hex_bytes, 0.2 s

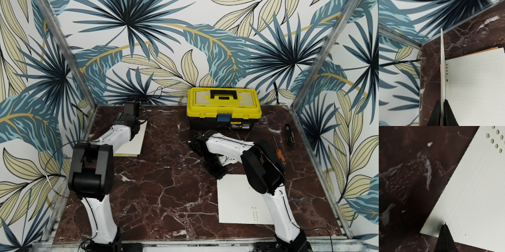R 145 881 410, 33 93 -14, 46 -29 -84, 0. L -293 764 633, -43 61 67, 80 60 -4, 6. Camera 897, 1 78 62, 100 -1 0

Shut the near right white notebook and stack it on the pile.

80A7E77B17D580F7F8FFF80F82A8027F881780A952
